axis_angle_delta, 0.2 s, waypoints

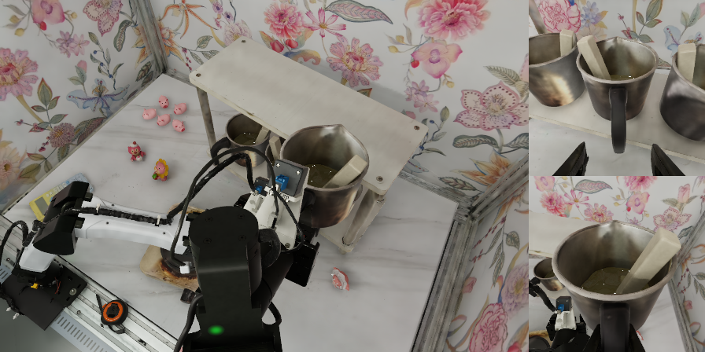R 258 -233 473, 93 4 -38, 6 -100 6, 18. L 395 -104 169, 93 11 -35, 11 -99 -2, 54. Camera 51 -301 880, 47 28 -84, 51 -86 0

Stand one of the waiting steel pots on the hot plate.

right position: 0.2 0.0 1.9; rotation: 0.58 -0.82 -0.01 5.2; gripper: 0.0
left position: -0.1 0.2 -0.2; rotation: -0.02 -0.41 0.91 1.5; gripper: 5.4
